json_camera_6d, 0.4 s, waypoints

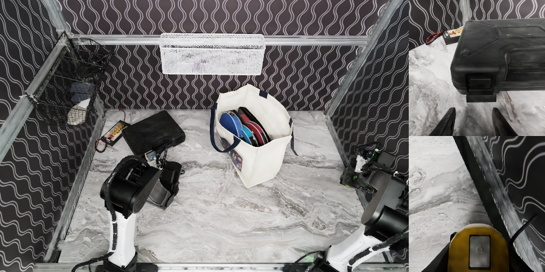R 581 176 948, 19 18 96, 92 32 -24, 57. L -224 125 996, -56 -40 72, 82 -41 40, 45. Camera 888, 1 -62 -78
{"right": {"position": [0.581, 0.176, 0.948], "rotation": [0.349, -0.931, 0.107, 0.918, 0.316, -0.241], "gripper": 0.057}, "left": {"position": [-0.224, 0.125, 0.996], "rotation": [-0.137, -0.818, -0.558, 0.816, -0.413, 0.405], "gripper": 0.045}}

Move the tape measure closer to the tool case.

{"right": {"position": [0.578, 0.145, 0.910], "rotation": [0.330, -0.943, 0.049, 0.922, 0.311, -0.231], "gripper": 0.040}, "left": {"position": [-0.217, 0.144, 0.985], "rotation": [-0.390, -0.920, -0.044, 0.842, -0.375, 0.388], "gripper": 0.046}}
